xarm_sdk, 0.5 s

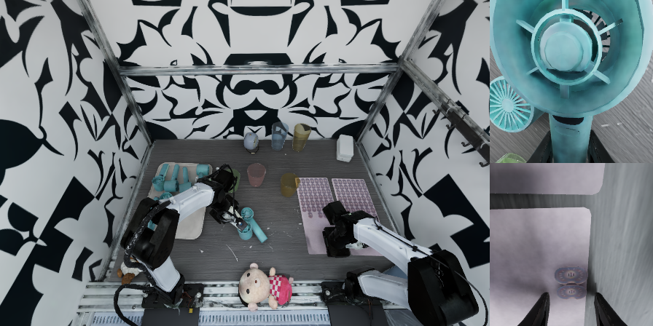R 147 -263 19, 0 0 -100, -100 -1 0, 41. L 266 113 53, 1 -30 -95, -69 68 -22, 31. Camera -119 66 887, 62 -1 -78, -1 -100 0
right.set_servo_cartesian([146.9, -263.4, 18.7, -179.9, 0.3, -89.7])
right.set_gripper_position(388)
left.set_servo_cartesian([265.6, 113.3, 53.3, -166.8, -11.5, -137.3])
left.set_gripper_position(292)

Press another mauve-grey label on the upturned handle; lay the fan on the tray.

right.set_gripper_position(391)
left.set_servo_cartesian([249.9, 106.2, 86.7, -177.6, -15.0, -113.1])
left.set_gripper_position(171)
